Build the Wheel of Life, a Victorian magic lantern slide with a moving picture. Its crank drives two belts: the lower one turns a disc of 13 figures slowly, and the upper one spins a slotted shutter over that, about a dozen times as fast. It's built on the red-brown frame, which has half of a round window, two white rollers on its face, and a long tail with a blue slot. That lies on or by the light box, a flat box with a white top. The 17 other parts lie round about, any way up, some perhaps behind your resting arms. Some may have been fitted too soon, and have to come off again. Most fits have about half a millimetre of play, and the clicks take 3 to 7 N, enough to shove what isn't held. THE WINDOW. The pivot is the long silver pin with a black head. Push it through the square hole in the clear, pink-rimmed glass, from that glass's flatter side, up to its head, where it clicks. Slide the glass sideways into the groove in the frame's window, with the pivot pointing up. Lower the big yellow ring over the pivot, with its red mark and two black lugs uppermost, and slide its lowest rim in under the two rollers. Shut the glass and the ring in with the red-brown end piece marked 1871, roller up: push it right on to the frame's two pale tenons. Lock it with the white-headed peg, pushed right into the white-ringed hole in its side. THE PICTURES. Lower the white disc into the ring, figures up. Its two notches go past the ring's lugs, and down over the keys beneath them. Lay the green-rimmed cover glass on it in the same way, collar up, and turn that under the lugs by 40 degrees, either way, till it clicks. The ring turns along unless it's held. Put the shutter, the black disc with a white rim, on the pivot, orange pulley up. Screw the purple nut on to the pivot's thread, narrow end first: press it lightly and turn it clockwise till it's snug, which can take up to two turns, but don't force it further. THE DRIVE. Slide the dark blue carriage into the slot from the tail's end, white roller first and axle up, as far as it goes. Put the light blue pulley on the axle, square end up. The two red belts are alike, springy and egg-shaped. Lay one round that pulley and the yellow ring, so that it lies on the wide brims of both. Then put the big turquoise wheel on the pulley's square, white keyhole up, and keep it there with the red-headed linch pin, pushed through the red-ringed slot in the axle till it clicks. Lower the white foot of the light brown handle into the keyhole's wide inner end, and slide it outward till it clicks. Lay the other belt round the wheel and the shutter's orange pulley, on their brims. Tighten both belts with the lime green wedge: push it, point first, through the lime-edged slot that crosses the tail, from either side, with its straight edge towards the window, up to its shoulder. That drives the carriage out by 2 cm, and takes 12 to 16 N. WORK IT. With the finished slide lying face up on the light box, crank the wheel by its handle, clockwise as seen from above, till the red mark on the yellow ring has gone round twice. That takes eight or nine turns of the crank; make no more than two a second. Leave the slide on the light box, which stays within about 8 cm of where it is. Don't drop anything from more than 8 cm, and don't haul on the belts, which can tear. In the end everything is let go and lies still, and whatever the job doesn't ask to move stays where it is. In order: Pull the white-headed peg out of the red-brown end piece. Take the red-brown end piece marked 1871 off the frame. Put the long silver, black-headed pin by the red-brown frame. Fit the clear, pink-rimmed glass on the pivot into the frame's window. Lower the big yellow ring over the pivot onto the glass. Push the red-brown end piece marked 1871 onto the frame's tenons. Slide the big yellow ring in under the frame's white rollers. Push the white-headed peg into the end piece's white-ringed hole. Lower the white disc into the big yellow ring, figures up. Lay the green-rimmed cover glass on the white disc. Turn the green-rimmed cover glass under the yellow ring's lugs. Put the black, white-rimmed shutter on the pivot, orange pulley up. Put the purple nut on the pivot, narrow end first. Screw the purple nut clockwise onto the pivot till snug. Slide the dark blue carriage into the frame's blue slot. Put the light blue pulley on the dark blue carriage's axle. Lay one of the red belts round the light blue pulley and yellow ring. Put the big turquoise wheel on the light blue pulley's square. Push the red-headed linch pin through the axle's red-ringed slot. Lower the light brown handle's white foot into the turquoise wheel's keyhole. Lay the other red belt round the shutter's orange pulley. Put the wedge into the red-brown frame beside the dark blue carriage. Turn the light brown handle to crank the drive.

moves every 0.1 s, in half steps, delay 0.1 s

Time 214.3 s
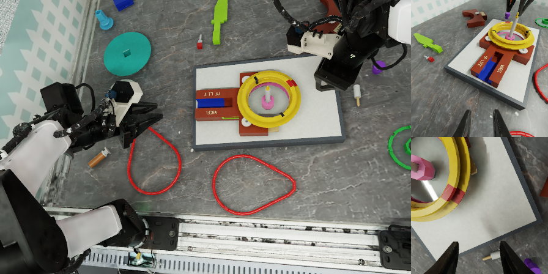C569 R537660334473596509548506588052 L445652318577548542547502412021

R530484558524518526506
R530484562526518526506
R526484556524516524500
R528488564526516524507
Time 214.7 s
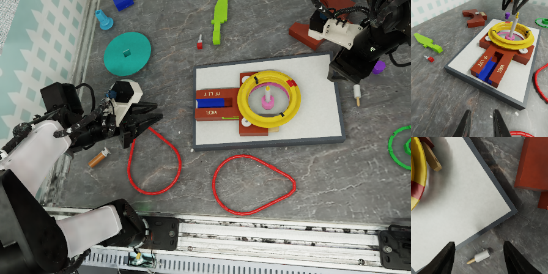C569 R546662341468593518558504581058 L445652318577548542547502412021

R527492570526516524507
R525496566524514524500
R525508574524512524500
R517516573522510523500
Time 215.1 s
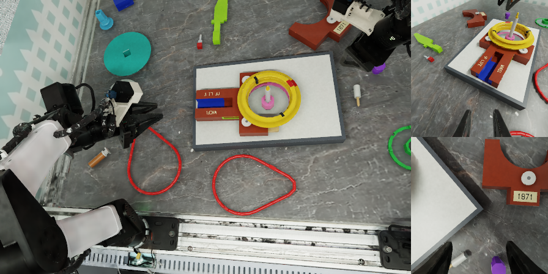C569 R553662351463588530565501576065 L445652318577548542547502412021

R511516571519506521500
R502506560519504519500
R496492558521502517500
R494480561523502516500
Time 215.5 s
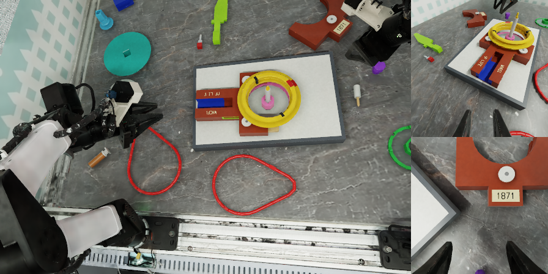C569 R557668357461585534569503573065 L445652318577548542547502412021

R492476559523500514500
R494478555521500515500
R493480547519500513500
R491482543517500513500
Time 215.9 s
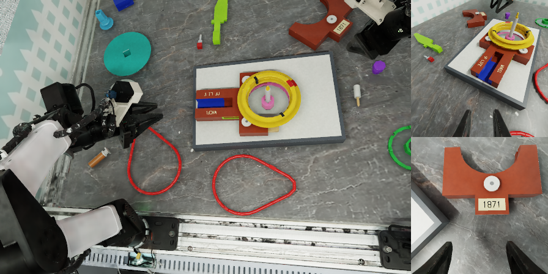C569 R558668362459582539570502572065 L445652318577548542547502412021

R491482541517500513500
R491480541517500513500
R493480539517498511500
R490478533515498511500
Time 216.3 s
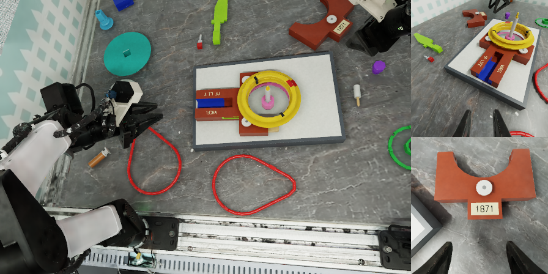C569 R559669365457581540570502571065 L445652318577548542547502412021

R488476529515498509500
R488476523513498509500
R488478523513498507500
R488478523513498507500
R488478523513498507500
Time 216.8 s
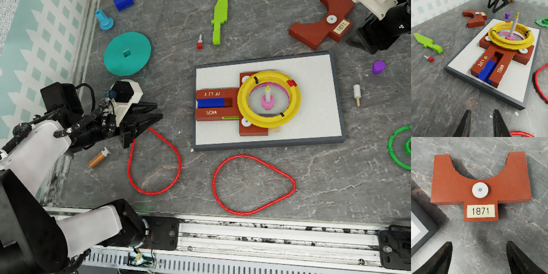C569 R559669366457580542570501571065 L445652318577548542547502412021

R489482519511498507500
R491486513508498505500
R494492506
R496498502
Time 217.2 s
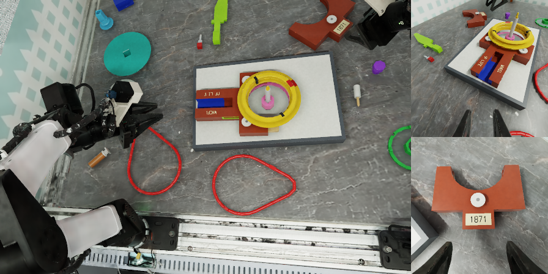C569 R558666369454577545570500571065 L445652318577548542547502412021

hold
hold
R500504496
R500504496
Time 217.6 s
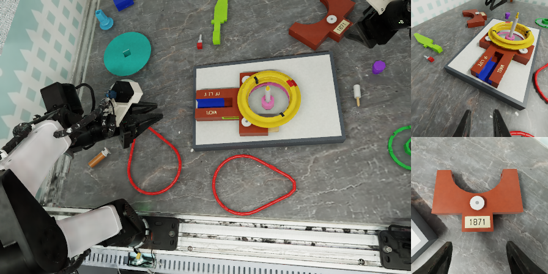C569 R557666369454576546570500572065 L445652318577548542547502412021

R500504496
R500504496
R502502496
R502502496
R502502496
R500502496
R500504496
R500504496
R502502496
R502504496
R502504496
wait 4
R489516509
R479530517
R476538524
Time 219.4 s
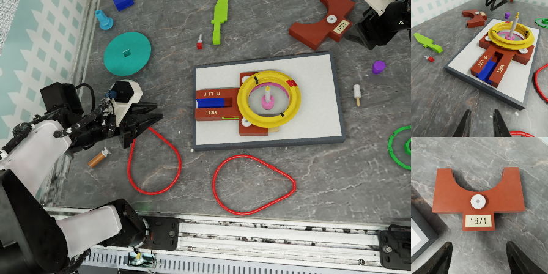C569 R557668369454576545570500572065 L445652318577548542547502412021

R476538526
R480524531
R488508537508502499500
R491502539510502499500
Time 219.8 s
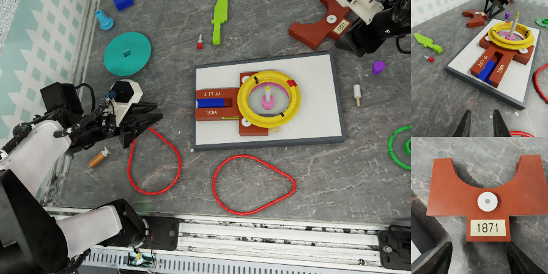C569 R553675369453578541569503572065 L445652318577548542547502412021

R489500539510502499500
R486502537510502499500
R486502535508502499500
R488504533508502499500
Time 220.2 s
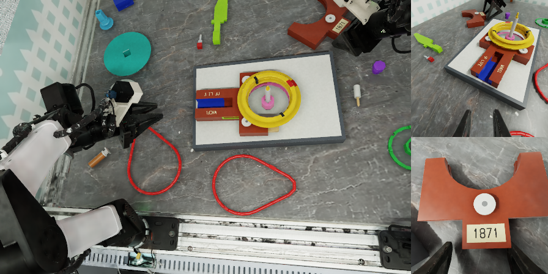C569 R552677371453578542569503572065 L445652318577548542547502412021

R492500529508502499500
R494496526508502499500
R496494524506502498500
R498494522506502498500
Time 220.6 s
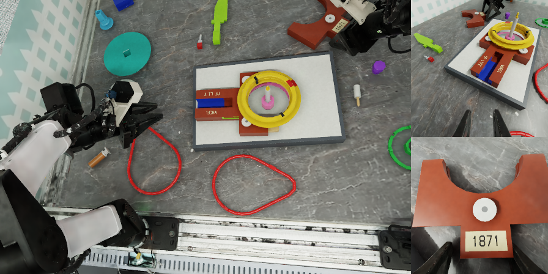C569 R551678372453577543569502572065 L445652318577548542547502412021

R498496522506502498500
R499496520
R499496518
R499494512
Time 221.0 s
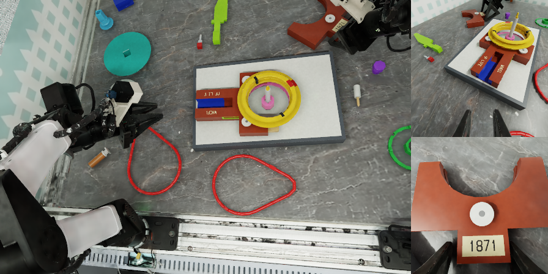C569 R551678374454577544570501572065 L445652318577548542547502412021

R501496508
R500498504
hold
hold
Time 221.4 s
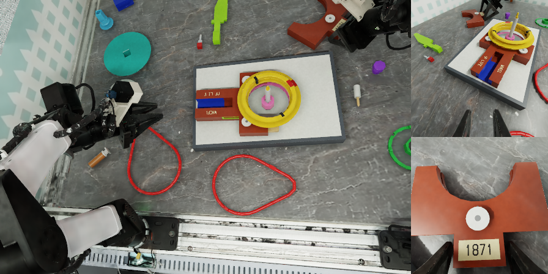C569 R551677375454577545570500572065 L445652318577548542547502412021

hold
hold
R500500500500500500460
R500500500500500500460
R500500500500500500460
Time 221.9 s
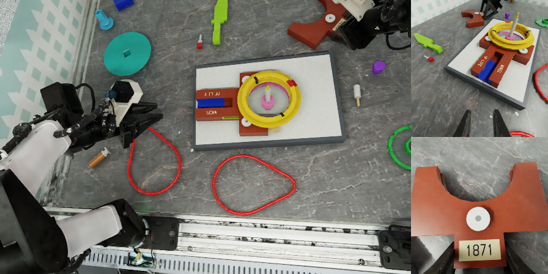C569 R551677375454577545570500571050 L445652318577548542547502412021

R500500500500500500460
R500500500500500500460
hold
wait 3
R499482486494498500490 L514510503500514504518
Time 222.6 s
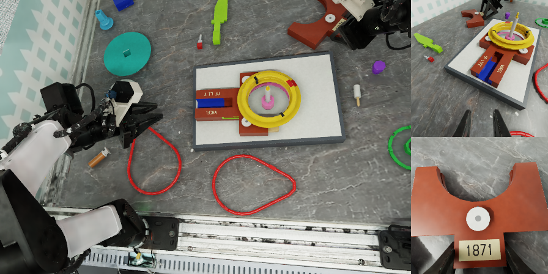C569 R551677375454577545570500571050 L445652318577548542547502412021

R500462472488494499490 L526520506501528510518
R497438456488488497490 L531522514501536512527
R494418440488482497490 L529518518501536514518
R494410438492480497490 L521514515503528512510
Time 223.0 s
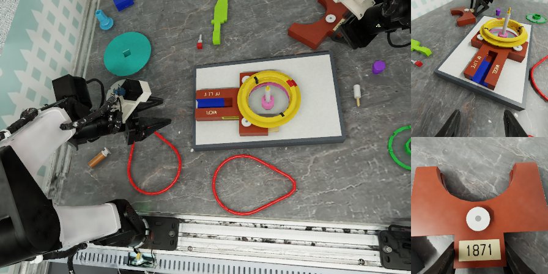C569 R551675371455580539568504573050 L449655320581550530533502406056

R490392441498476500490 L521516511501526510515
R486378445504472502490 L521518509499524510515
R481374431502468504490 L521520513497526510508
R477374421502464506490 L523520512499528510510
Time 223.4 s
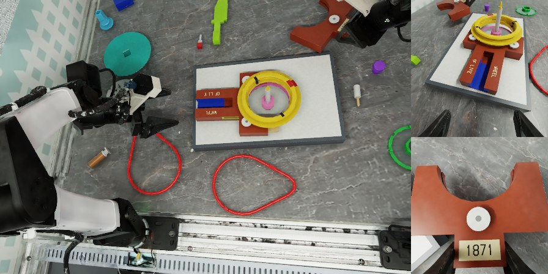C569 R551665365455583532562504578050 L453657322583552519521503402071

R475376426506464506490 L523520512497528510510
R475382430509464507490 L523520510497526510506
R470394418511458509490 L525522510497530510511
R468402408513452511490 L529524512497534510510
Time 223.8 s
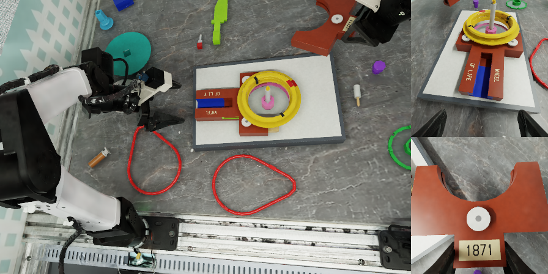C569 R550653357451583526551502586050 L457659326583555508507504400085

R471422422511460511490 L520522507497528508505
R468442414511458511490 L510514497497518508500
R467464404509456511490 L499508486496508506500
R469496394505456512490 L499506488496504504500
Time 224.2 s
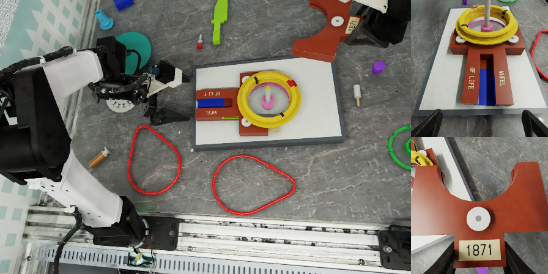C569 R548647348447582522535498594050 L460661328583556500496505400090

R469512396505460514490 L499504492496504504500
R472512414505466514490 L499504492496504504500
R475520428507470516490 L500504494
R476524440509474515490 L500502496
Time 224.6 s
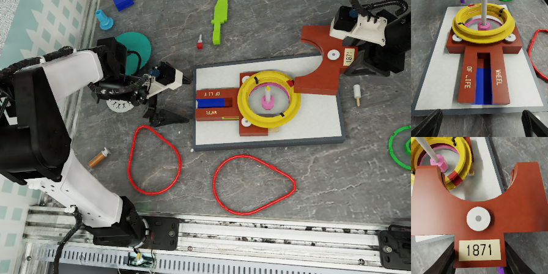C569 R546654335444582511520501598050 L460662327582558498495504400090

R476530438507476516490
R477510453507480516490
R479516457505482512490
R481524455503482508490
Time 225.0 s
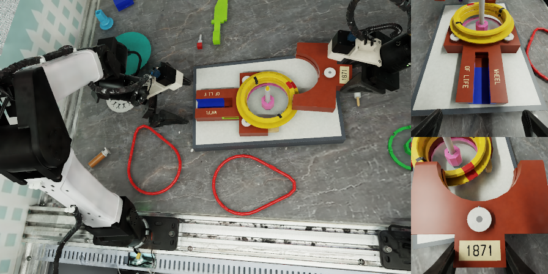C569 R544659331438578509514499599050 L460662327581558497494503400090

R483534451500484506490
R487534451498484502490
R489528455498486500490
R489530457496488496490
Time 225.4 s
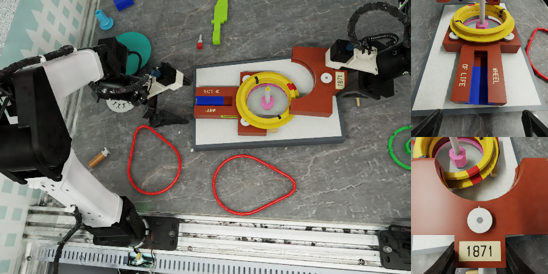C569 R542662329435575509510497599050 L460662327581558497494503400090

R491532459494488496490
R491534460492490495490
R493538460491492493490
R495544458489492493490
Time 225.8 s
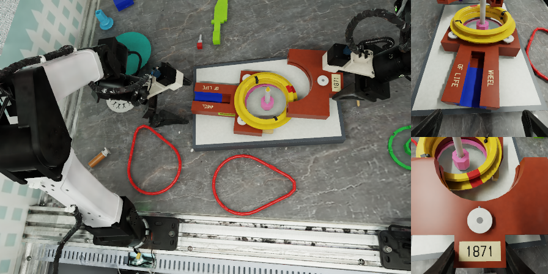C569 R540663328433574509508495600050 L460662327581558497494503400090

R495548458487494493490
R499548460487496491490
R503546460485496489490
R505546462485496487490
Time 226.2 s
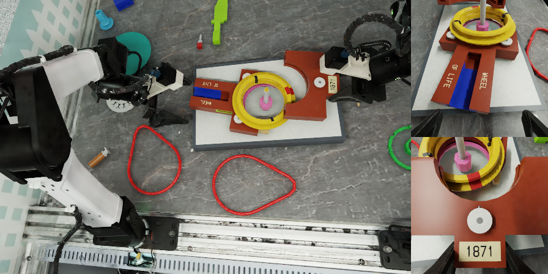C569 R538664328431572509507494600050 L460662327581558497494503400090

R509544461485496487490
R509544461487496487490
R509542461487496485490
R509542461487496485490
R509542461487496485490
R510542463487496485490
R512542463487496485490
R512542463487498485490
R512542463487498485490
R512542463487496487490 L507506516498514500500
R512542463487496487490 L512510531498528500500
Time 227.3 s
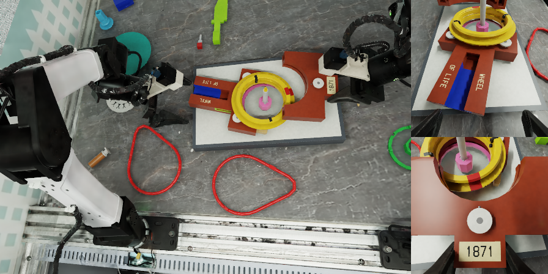C569 R538664328431572509507495600050 L460662327581558496493503400090

R512542463487496485490 L517514541498534500500
R512542463487498485490 L516514525498530500500
R512542463487498485490 L512510505496524500500
R512542463487496485490 L508506497496518502500
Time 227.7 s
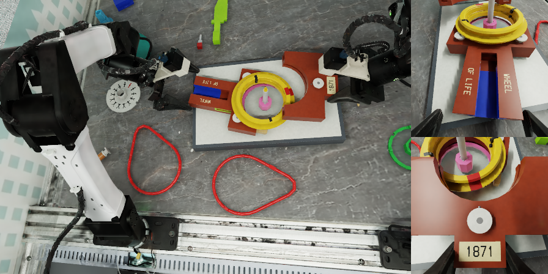C569 R538664328431572509507495600050 L463665337580558485479505402090

R512542463487496485490 L509508491494512502500
R512540465487498487490 L509510487494508502500
R514538469489498487490 L511512483494506502500
R514538469489498487490 L511512483494504502500
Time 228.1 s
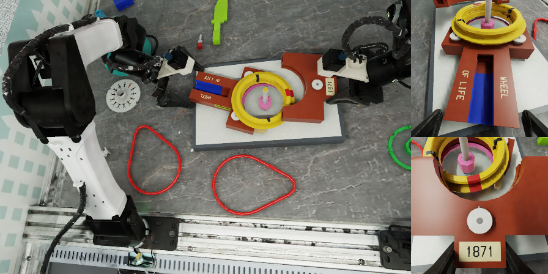C569 R537664327431572508506495600050 L465666337580558481474504404090

R516536471489498485490 L511514485
R516536473489498485490 L511516485494500502500
R518536473489498485490 L507514485494500502500
R518536473489498485490 L501514486492498503500
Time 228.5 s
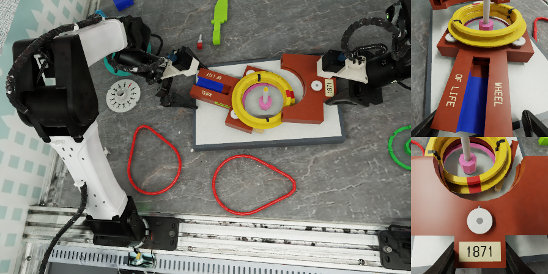C569 R537664327430571507506495600050 L467667337579558481472506404090

R518536475489498485490 L499510486492498503500
R518536475489498485490 L497510484492498503500
R518536475489498485490 L497510484492498503500
R518534475491498485490 L497510482490498503500
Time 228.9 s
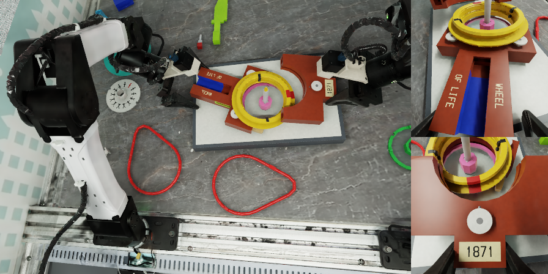C569 R537665327430571507506496600050 L467667337579558481473506404090

R518534475491498485490 L497506484492500503500
R518534473489500485490 L497504488494500500500
R518534473489498485490 L497502490
R518534473489498485490 L497502490
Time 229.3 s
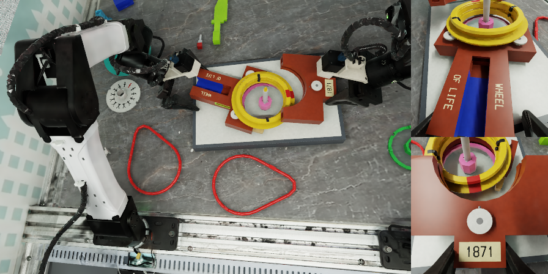C569 R537665327430571507506496600050 L467668336579558481473504404090

R518534473489498485490 L497500492
R518534473489498485490 L500500494
R518534473489498485490
R518534473489498485490
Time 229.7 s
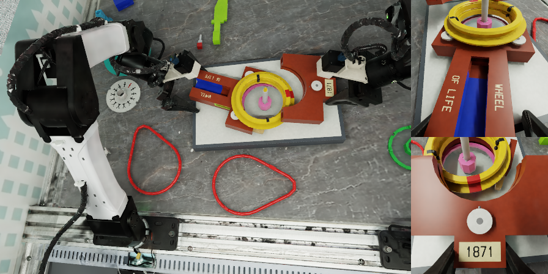C569 R537665327430571507506496600050 L467668335579558480473503404090

R518534473489498485490
R518534473489498485490
R518534473489498485490
R518534473489498485490 L500500502500500500460
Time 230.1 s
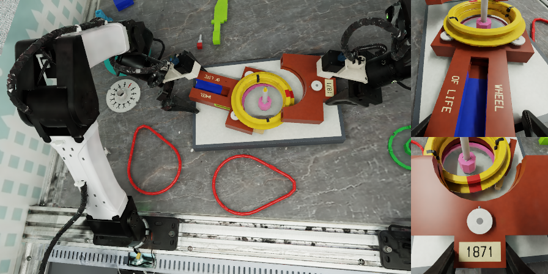C569 R537665327430571507506496600050 L467668335579558479473502404090

R518534473489498485490 L500500502500500500460
R518534473489498485490 L500500502500500500460
R518534473489498485490 L500500502500500500460
R518534473489498485490 L500500502500500500460
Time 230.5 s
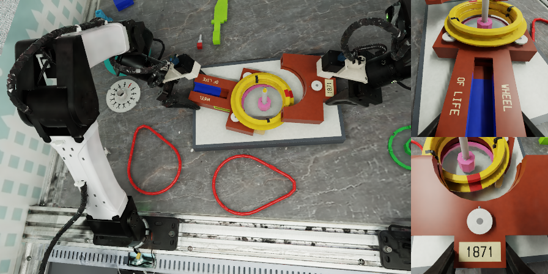C569 R537665327430572507506496600050 L467668335579558479473502404072

R518534473489498485490
R518534473489498485490
R518534473489498485490
R518534473489498485490
R518534473489498485490
R518534473489498485490
R518534473489498485490
R518534473489498485490
R518534473489498485490
R514524477491500489490
R511514483493500492490
R509508487496500496490
R507500491
R515498491498498498490
R522494493500496498490
R534494494
R538494493500498498490
R538494495
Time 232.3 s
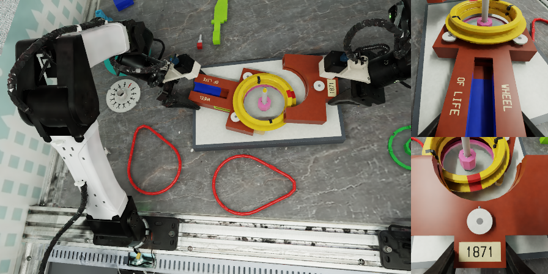C569 R540666327432573507505495600050 L467668335579558479473502404072

R522488495
R514482493498498506490
R512480493499498508490
R514478495499500510490
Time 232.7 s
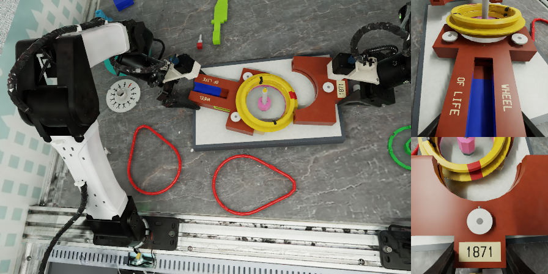C569 R544667326435575507505495600050 L467668335579558479473502404072

R516476497499500510490
R516476497499500510490
R508476495499500510490
R502476496499498510490
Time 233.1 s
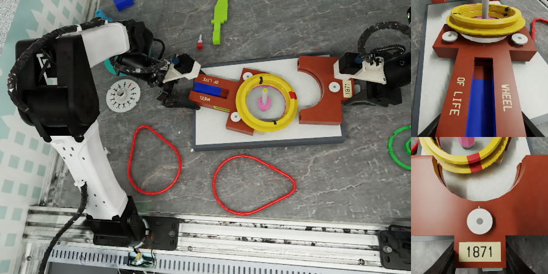C569 R547667327435575508506495600050 L467668335579558479473502404072

R498476496499498510490
R496476496499500510490
R496476496499500510490
R496476496499500510490
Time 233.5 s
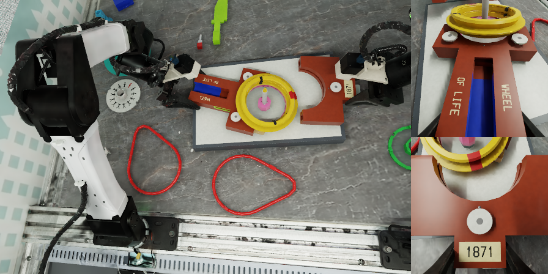C569 R547667326435576507505495600050 L467668335579558479473502404072

R496476496499500510490
R494478498501500510490
R492480499501500510490
R492484499503498508490
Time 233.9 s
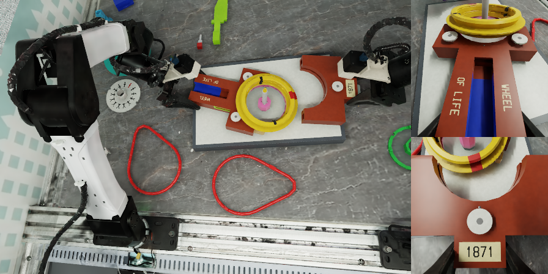C569 R547666326433574506506497600050 L467668335579558479473502404072

R494486500502500506490
R498490502
R500492502
R500494502
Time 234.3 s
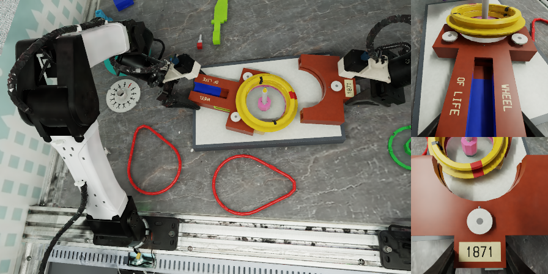C569 R547664326431572506505497600050 L467668335579558479473502404072

hold
hold
hold
hold
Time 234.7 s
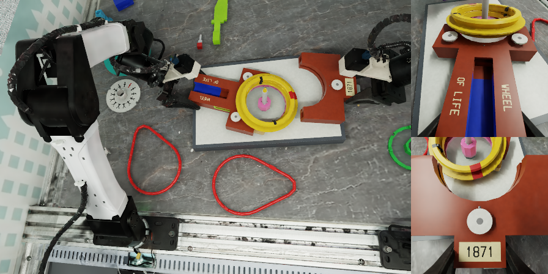C569 R547664326431572507505495600050 L467668335579558479473502404072

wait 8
L500502500502500494490
L500504502501502488490
L502510504501500486490
L504516506501500484490
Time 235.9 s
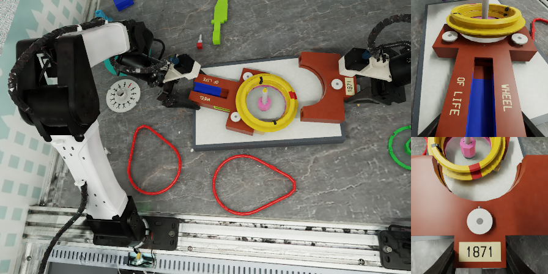C569 R547664326431572507505495600050 L467669335580556478473502404072

L505516508501494486490
L505518508501488488490
L506518502501484488490
L508518493501480490490
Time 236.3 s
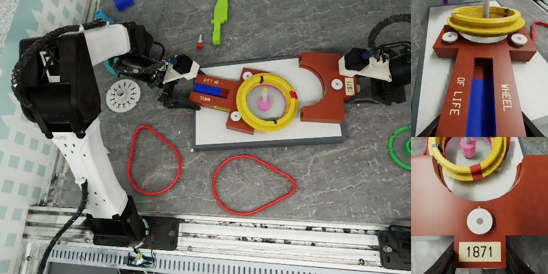C569 R547664326431572507506495600050 L467669335583552481476501403072

L507516485502480496490
L505516482502482500490
L506518478502484502490
L506516476502486504490
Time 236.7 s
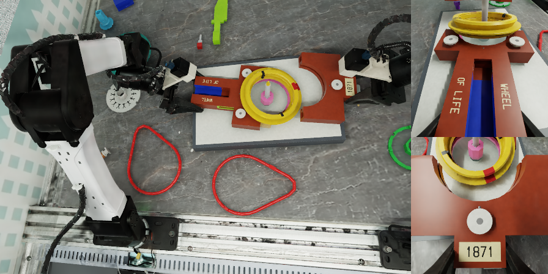C569 R547664326431572507506495600050 L468669333587549490487502401072

L505518482502492504490
L505516482500492504490
L507516480500492504490
L506516476500492506490
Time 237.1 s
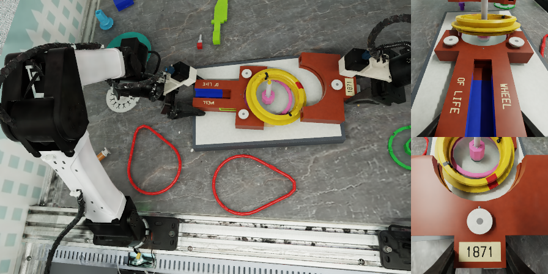C569 R547664326431572507506496600050 L468669331587548495493502400072

L506516474500492506490
L506516474498492506490
L506516474498492506490
L504518478496496506490
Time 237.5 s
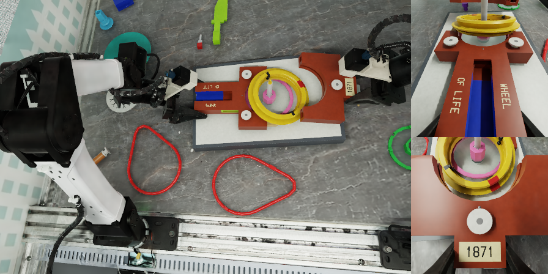C569 R547664326431572507506496600050 L469669329588548500498503400072

L505518482496498506490
L503518484496500506490
L503516484496500506490
L503516484498500506490
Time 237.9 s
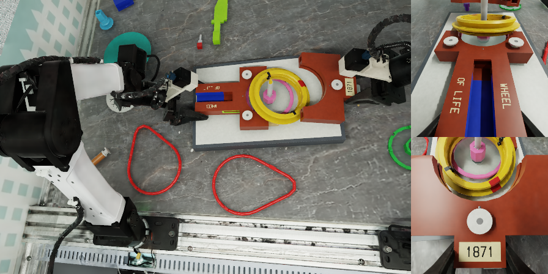C569 R547664326431572507506496600050 L469669329588548501499503400072

L503516484498500506490
L501516484498502506490
L501516486498502506490
L499516486498502506490
